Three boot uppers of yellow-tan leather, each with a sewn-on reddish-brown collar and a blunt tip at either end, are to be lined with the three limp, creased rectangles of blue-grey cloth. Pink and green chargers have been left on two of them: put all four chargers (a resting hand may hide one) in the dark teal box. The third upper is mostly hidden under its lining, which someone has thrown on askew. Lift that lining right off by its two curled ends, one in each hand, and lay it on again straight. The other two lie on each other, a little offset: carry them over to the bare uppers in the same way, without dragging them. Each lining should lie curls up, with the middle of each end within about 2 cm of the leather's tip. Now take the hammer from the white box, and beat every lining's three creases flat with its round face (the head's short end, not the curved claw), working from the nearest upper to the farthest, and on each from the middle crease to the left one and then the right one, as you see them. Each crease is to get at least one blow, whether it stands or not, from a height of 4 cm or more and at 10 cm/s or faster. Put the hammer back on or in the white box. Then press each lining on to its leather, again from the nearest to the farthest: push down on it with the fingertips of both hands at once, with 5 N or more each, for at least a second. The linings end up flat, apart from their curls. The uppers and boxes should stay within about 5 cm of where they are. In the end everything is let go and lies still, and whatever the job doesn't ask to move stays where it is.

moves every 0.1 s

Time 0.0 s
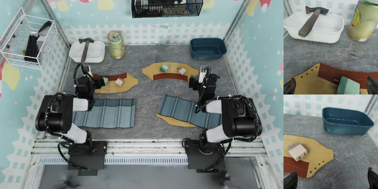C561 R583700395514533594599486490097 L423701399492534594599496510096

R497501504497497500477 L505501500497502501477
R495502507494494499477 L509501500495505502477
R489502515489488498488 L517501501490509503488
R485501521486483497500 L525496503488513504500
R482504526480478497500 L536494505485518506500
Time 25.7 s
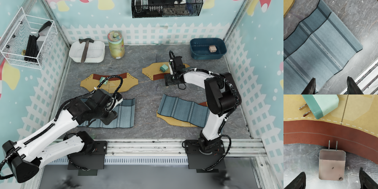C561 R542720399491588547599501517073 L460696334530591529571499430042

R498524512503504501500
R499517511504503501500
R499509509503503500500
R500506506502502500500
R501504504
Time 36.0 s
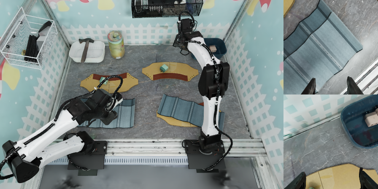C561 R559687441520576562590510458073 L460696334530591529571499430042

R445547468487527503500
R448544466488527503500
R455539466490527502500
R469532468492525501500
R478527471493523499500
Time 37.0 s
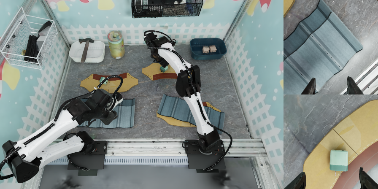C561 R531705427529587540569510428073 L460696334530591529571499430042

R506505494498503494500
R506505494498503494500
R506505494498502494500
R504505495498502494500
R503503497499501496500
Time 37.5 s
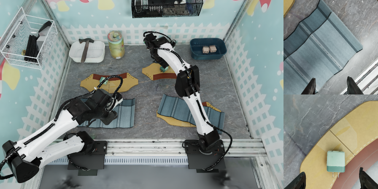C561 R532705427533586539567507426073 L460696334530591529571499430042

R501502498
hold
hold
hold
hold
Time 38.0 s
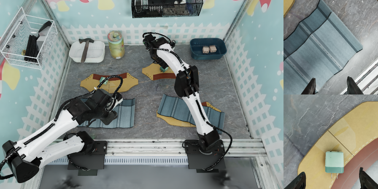C561 R532706426535585538567506426073 L460696334530591529571499430042

hold
R500498501
R500497501
R499497501
R501506500499500500500
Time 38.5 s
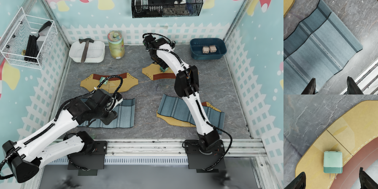C561 R532707426536586537567504426073 L460696334530591529571499430042

R502513500498500500500
R503526501497501500500
R504535503497501500500
R503538505
R503540507
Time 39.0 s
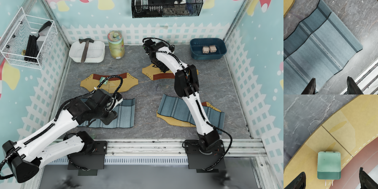C561 R533716424538586534567500426073 L460696334530591529571499430042

R502535508
R502528509
R502521508
R502517505
R502513504
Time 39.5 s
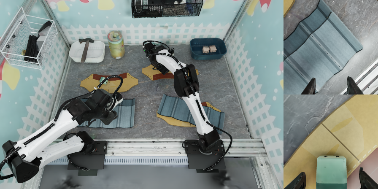C561 R533721426537586536567502425073 L460696334530591529571499430042

R503513502
R503513501
R503513501
R503512500
R502509500
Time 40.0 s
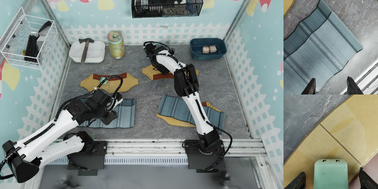C561 R534724426537586534566501425073 L460696334530591529571499430042

R499503500
hold
R498499500
R499499500
hold
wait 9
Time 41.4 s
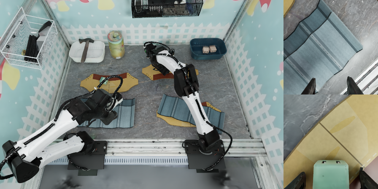C561 R534725426537587534566501425073 L460696334530591529571499430042

R500499500500500500460
R500499500500500500460
R500499500500500500460
R500499500500500500474
R500499500500500500474
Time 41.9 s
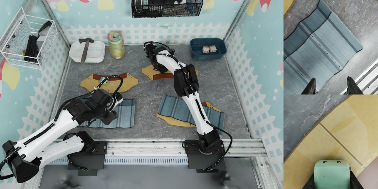C561 R534725427537587534566501425040 L460696334530591529571499430042

R500499500500500500474
R498489499501500500490
R497479498502500500490
R496460497504500501490
R495441497507500502490
R498424500510498503490
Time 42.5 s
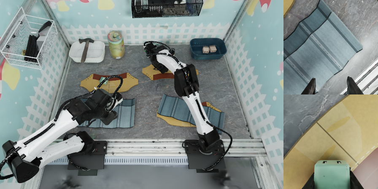C561 R534721425537587533567500426040 L460696334530591529571499430042

R502411504513495503490
R517416513513489501490
R531428520512484498490
R548446528511479494490
R559456537511475493490
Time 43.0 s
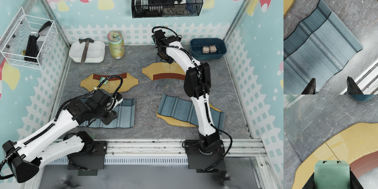C561 R540699428531583546576507435040 L460696334530591529571499430042

R556461538511473493490
R546459538513471495490
R534461530514472496490
R527464524514474497490
R531468523514474496490
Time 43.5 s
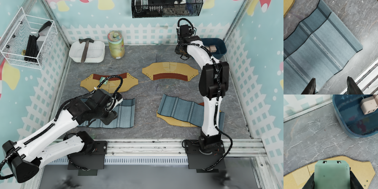C561 R565695436522579557592503461040 L460696334530591529571499430042

R539469527516472496490
R548470537517470495490
R552468546518468494490
R542466552518468494490
R531472555517469494490
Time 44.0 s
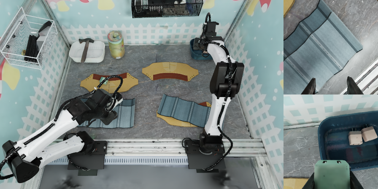C561 R589690448508572569599501488040 L460696334530591529571499430042

R517482548513472495490
R510488539510476496490
R505490530508480497490
R504491524506484498490
R505504519503488500490
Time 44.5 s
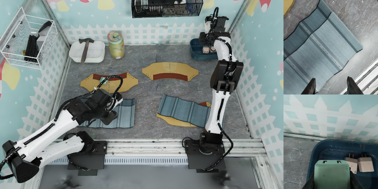C561 R595689461494566575599496511040 L460696334530591529571499430042

R506518518500490501490
R502539514496492502490
R499554511493494502490
R497556507492496503490
R497548508493497503490
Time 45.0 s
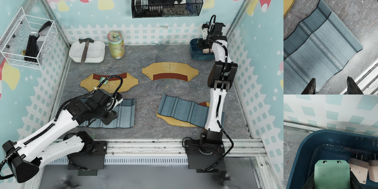C561 R596709464490574566599499517040 L460696334530591529571499430042

R497532509497498502490
R497521509500498502490
R496513507502498502490
R497509509504498501490
R497503509505498501490
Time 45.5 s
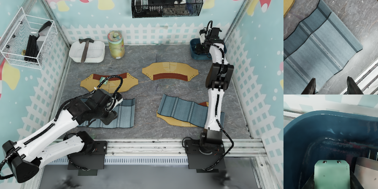C561 R596719464489577562599500517040 L460696334530591529571499430042

R497502509504498501490
R496501508504498501490
R497498508504498501490
R497496508504498501490
R497495508504498501490
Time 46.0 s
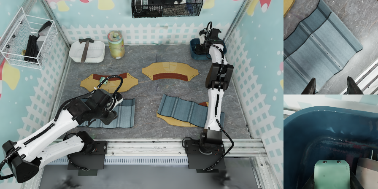C561 R596721464489577562599500517040 L460696334530591529571499430042

R497495508504498501490
R498495506504499501490
R499495504503499501490
R499497502
hold
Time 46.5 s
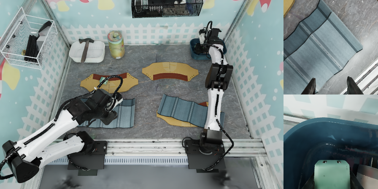C561 R596720467487575565598501519040 L460696334530591529571499430042

hold
hold
R500501498
hold
R500497499
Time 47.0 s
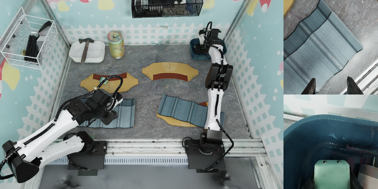C561 R595721466487575565598501519040 L460696334530591529571499430042

R500497499
R500496500
R501495500
R501492501
R501493501
R500493501
R500493501
R500493501
R501493501
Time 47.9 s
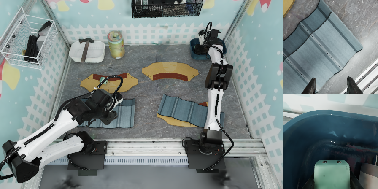C561 R595722466487576564598502519040 L460696334530591529571499430042

R501494501501500500514
R501494501501500500514
R500494501501500500512
R500495501
R500497501
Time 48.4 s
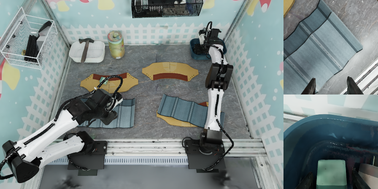C561 R595720466487575565598501519053 L460696334530591529571499430042

hold
R500491499501500500500
R500484497502500500500
R500465495504500499500
R500451494507500499500
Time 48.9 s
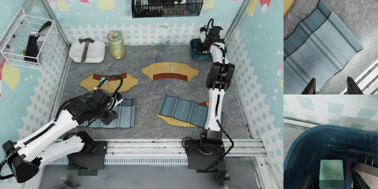C561 R595715466487574566598500519053 L460696334530591529571499430042

R499441494509500499500
R499439494510500499500
R491452493509498500500
R483467490508497500500
R469487486506495501500
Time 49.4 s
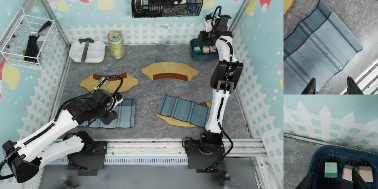C561 R594688463488563576598496519053 L460696334530591529571499430042

R459497486505494502500
R440502485507491503500
R428502484509489504500
R422502481510488504500
R421498483512488505500
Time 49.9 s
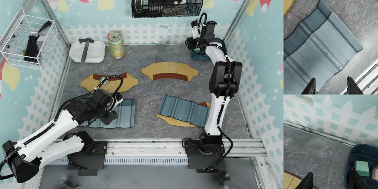C561 R568688451475559577594497533053 L460696334530591529571499430042

R421496487513489505521
R421497491513489505521
R420499497512489505511
R420501501511490505500
R422504506510491505500
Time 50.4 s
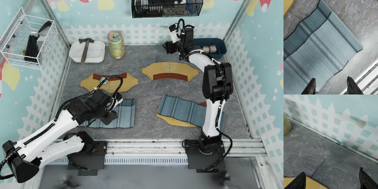C561 R533683446456545578586496551073 L460696334530591529571499430042

R423511510508491504500
R423521512505491503500
R423527511504491502500
R423530503502491501500
R422530497501490501500
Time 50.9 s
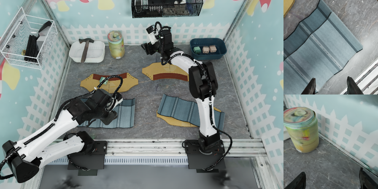C561 R500683445441536572576494565073 L460696334530591529571499430042

R423532489499490499500
R425535484498489498500
R429540476496489496500
R431547471493489494500
R435552463491489492500
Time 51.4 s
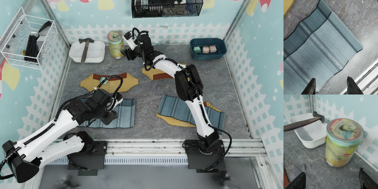C561 R469684435428534560562494578073 L460696334530591529571499430042

R437556458490488491500
R442558453489488489500
R446559451488488488500
R454559452488490487500
R461558454489491487500
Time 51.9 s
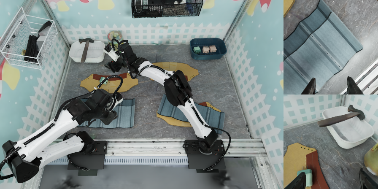C561 R446690416421542545548497588073 L460696334530591529571499430042

R471556461490493488500
R478554467491494488500
R486551477492496490500
R491547483493497491500
R496543490494499492500
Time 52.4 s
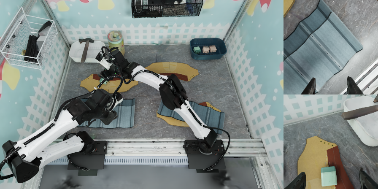C561 R437696402421551534539500592073 L460696334530591529571499430042

R498540495495500493500
R498538498496500494500
R499537499497500495500
R499538499497500495500
R499538498497500495500
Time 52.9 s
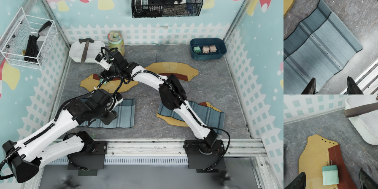C561 R436698402422553533539501592073 L460696334530591529571499430042

R499535498497500495500
R500524499498500496500
R500510500
R500498501
R500495501
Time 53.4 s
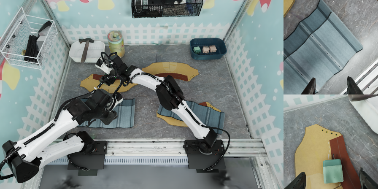C561 R436707401424558530539502592073 L460696334530591529571499430042

R500495501
R500495501
R500495500
R500495500
R500495500
R500495500
R500495500
R500495500
R500495500
R500495500
R500495500
R500495500
R499495500
R500495501
R498504501501497501500
R496513502501494501500
R493526503501492501500
R490540504500491501500
R490555503498493499500
R493565502497495497500
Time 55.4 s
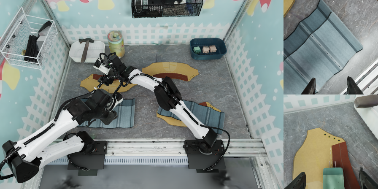C561 R432711402421555527532499595073 L460696334530591529571499430042

R496557502497497497500
R496542502498498499500
R496527502
R498520502
R500520502
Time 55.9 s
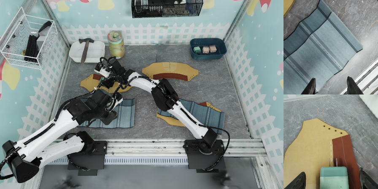C561 R431718402421556526531499595073 L460696334530591529571499430042

R501523501
R501524500497498499500
R501524500497498499500
R501522499497498499500
R503517499
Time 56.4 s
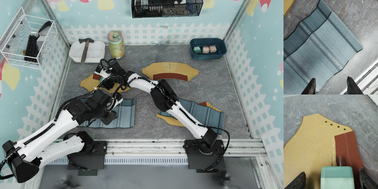C561 R431723401421557524529501596073 L460696334530591529571499430042

R502507501
R502500503
R502499502
hold
hold
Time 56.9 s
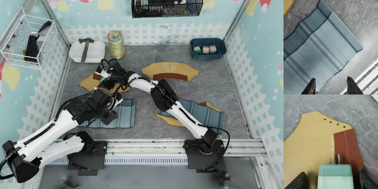C561 R431723402421557523529501596073 L460696334530591529571499430042

hold
hold
R500500499500500500460
R500501499500500500460
R500501499500500500460
R501500499500500499474
